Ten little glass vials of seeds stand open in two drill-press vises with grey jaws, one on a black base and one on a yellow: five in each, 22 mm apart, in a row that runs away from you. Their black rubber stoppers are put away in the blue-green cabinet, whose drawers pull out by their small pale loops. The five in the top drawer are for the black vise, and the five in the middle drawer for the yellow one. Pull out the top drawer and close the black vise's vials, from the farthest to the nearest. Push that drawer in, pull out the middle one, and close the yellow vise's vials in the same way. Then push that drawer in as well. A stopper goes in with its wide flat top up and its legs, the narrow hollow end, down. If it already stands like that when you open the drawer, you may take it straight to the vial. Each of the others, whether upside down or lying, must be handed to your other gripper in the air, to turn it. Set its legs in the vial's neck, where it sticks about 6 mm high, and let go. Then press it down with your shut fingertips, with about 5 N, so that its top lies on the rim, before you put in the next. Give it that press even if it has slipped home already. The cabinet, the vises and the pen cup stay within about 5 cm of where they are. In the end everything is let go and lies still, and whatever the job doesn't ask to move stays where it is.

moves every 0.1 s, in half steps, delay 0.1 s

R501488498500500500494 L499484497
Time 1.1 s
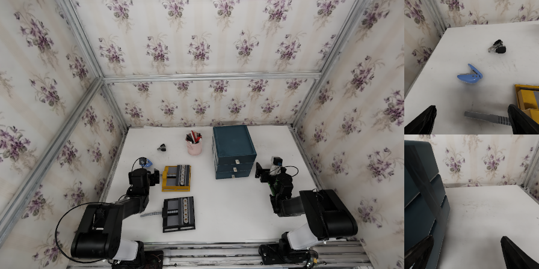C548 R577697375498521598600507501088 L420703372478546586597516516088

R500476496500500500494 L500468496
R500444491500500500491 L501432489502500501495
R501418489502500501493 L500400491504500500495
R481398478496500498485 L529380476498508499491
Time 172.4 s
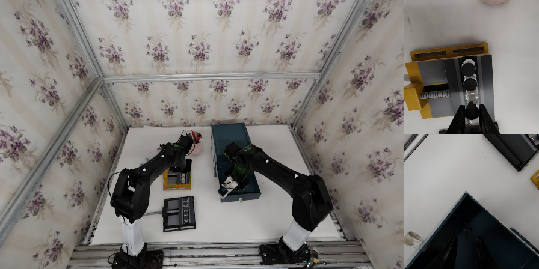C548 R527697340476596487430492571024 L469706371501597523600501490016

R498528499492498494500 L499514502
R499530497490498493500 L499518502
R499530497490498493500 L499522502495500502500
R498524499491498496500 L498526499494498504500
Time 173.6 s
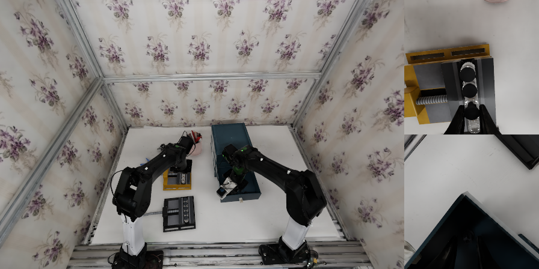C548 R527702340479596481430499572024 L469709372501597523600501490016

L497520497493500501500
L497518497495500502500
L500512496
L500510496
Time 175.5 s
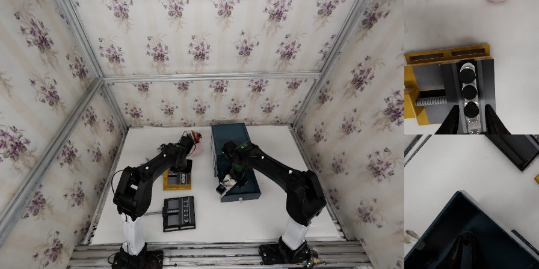C548 R526693342478596483430497571010 L469707373502597524600501490030

R488372464465532510490 L503450512517500492470
R479390446446550521490 L503474508509500495489
R475416435433562531490 L503488508505500498500
R473442430420568531490 L504498506503500499500
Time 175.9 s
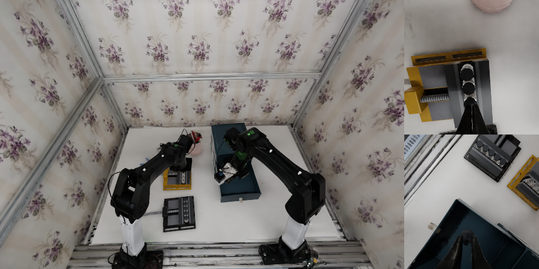C548 R522675339464590475443500582010 L470706373502597526600500490000

R464444435413570535490 L503508503500500500500
R458440439404574531490 L502510505
R456436442394574528490 L502508505500500500500
R456432447384578522490 L501514503
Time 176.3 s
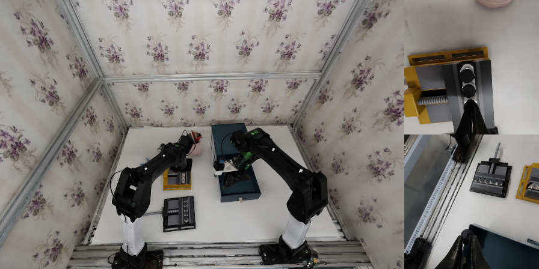C548 R517671331441568456472534590010 L469708373501597524600501490000

R456432451373580517490 L501518503497500501500
R461434460389574517490 L498534490492500503500
R462434473410570523490 L493550477484500506500
R465438486436558523490 L493546477485500504500
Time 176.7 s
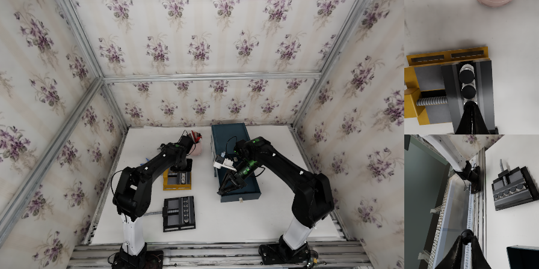C548 R512667323420538453502579561010 L469709373501597523600501490000

R467440496452548524490 L492540479487500505500
R464444506459540523490 L492540479487500505500
R464452506461536522490 L492540479487500505500
R463448503459540523490 L492540479487500505500
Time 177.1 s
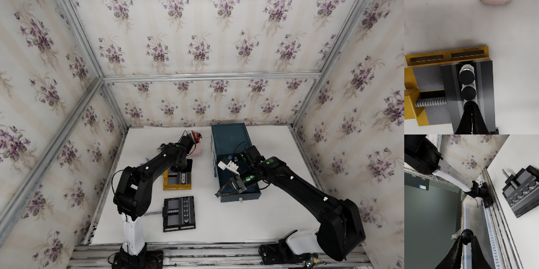C548 R510663320409524466510592538010 L469709373501597523600501490000

R461438498455546526490 L492540479487500505500
R458428491450554528490 L492540479487500505500
R457420489447564529490 L492540479487500505500
R462416496451564530490 L492540479487500505500
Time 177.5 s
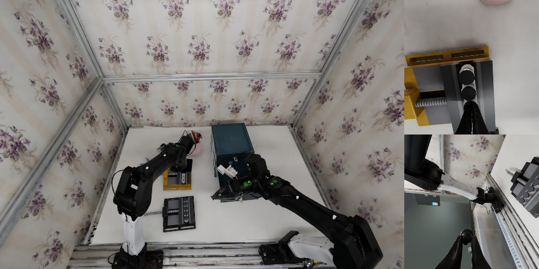C548 R505663316404517476513598514010 L469709373501597523600501490000

R471410506461560533490 L492538479487500505500
R485420528478548529490 L492538479487500505500
R495440535492534523490 L492540479487500505500
R502460529501524518490 L492540479487500505500
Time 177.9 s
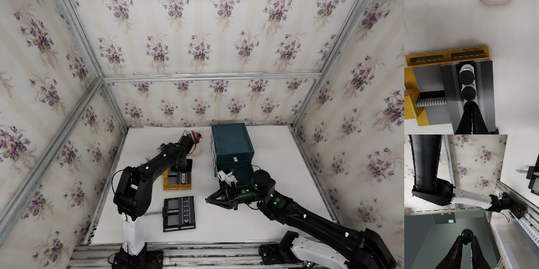C548 R501656314401507493508599494010 L469709373501597523600501490000

R502468519507516514490 L490540478487500505500
R503470512509512513490 L492540479487500505500
R504472511509510513490 L492540479487500505500
R504474506512508512490 L492538479487500505500
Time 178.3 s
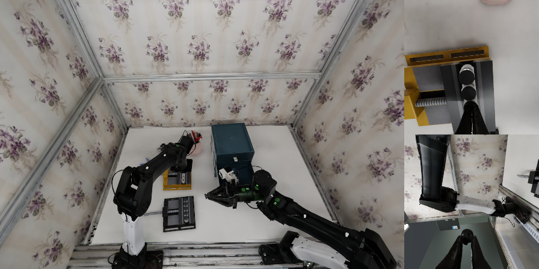C548 R501655316400506497506599491010 L469709373501597523600501490000

R504476502510506511490 L490540478487500505500
R502478501509502509490 L492538479487500505500
R501486498506500505490 L492538479487500505500
R498496499 L492540479487500505500
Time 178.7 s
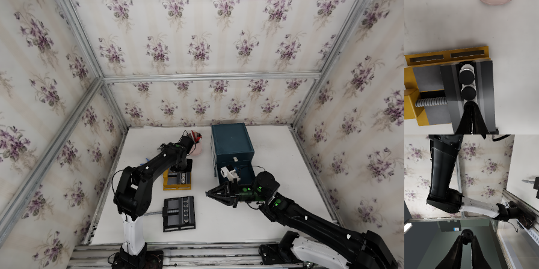C548 R501652317400501500501600495010 L469709373501597523600501490000

L492540479487500505500
L492540479487500505500
L490540478487500505500
L490540478487500505500
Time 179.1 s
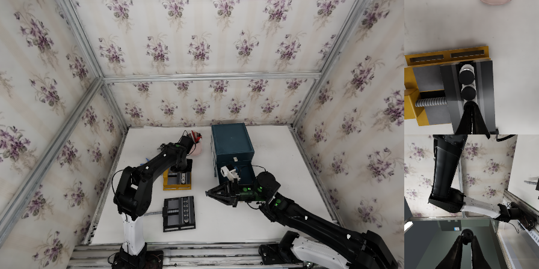C548 R501652316400501500501600496010 L469709373501597523600501490000

L490540478487500505500
L492540479487500505500
L492540479489500506500
L493524481489500504500
L495510487492500503500
L495478491497500501500
L499446497502500501500
L502404477513506491514
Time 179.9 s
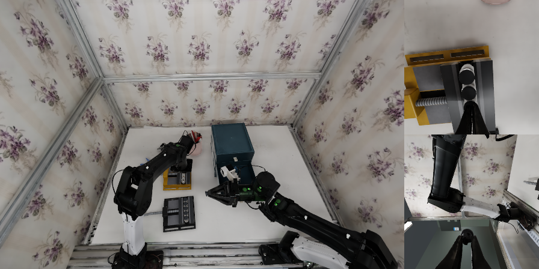C548 R501652317400501500501600496010 L469708372500598521600502490000

L509366462526514481508
L518352427547528465509
L529346403565542449500
L541362396577552439515
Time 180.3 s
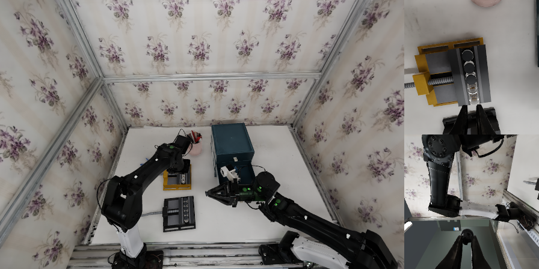C548 R501652317400501500501600496010 L468695360512594532598494482012

L554372412586556432513
L563376426592560430513
L567376425594562429507
L569366422595564427515
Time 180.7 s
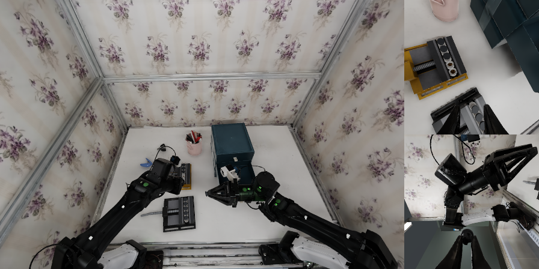C548 R501652317400501500501600496010 L472685343547570553586476455030

L568358415598564426512
L566352405601564425512
L564348395601564425507
L567346392597560428500
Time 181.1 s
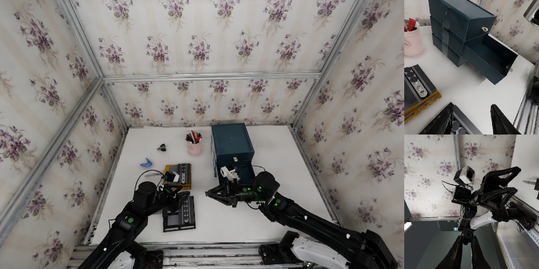C548 R501652317400501500501600496010 L480675329579528555561475425048

L567340392592556430500
L569356422574540444500
L566366451559526452500
L554386483544510463500
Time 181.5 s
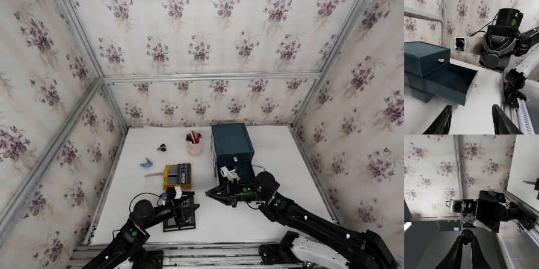C548 R501652317400501500501600496010 L494664317594497534533488406048

L541398501534500469500
L520392505534494469500
L506390501533494471500
L495404496530496474500
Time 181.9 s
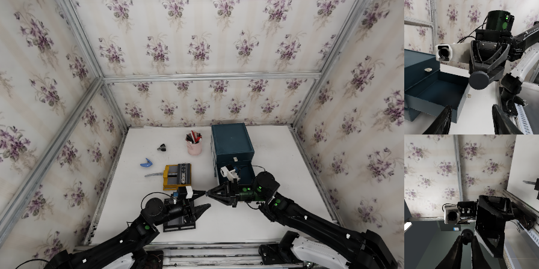C548 R501652317400501500501600496010 L502662319594493532532490406048

L492420494523496478500
L491430491522498481500
L492434490522498481500
L492434490522500481500
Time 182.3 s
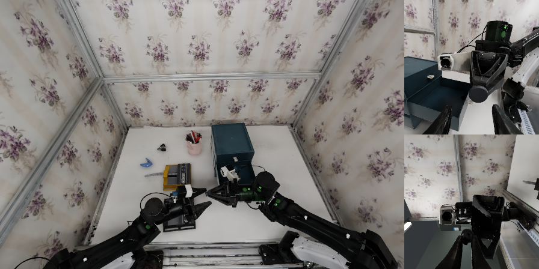C548 R501652317400501500501600496010 L502660319594490533533491406048

L492434490519500482500
L492442490518500484500
L493456492514500489500
L495478496507500494500
